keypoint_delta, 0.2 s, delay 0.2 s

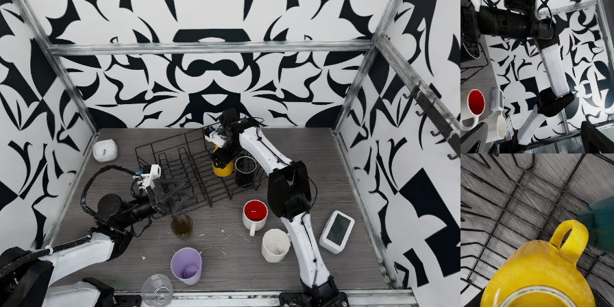R -27 783 608, -32 92 23, 61 1 79, 81. L -131 630 379, 90 -14 41, -4 -97 -25, 95. Camera 889, 0 78 63, 100 0 0

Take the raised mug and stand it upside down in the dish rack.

R500507500524500537475497472 L500500500500495499500504501
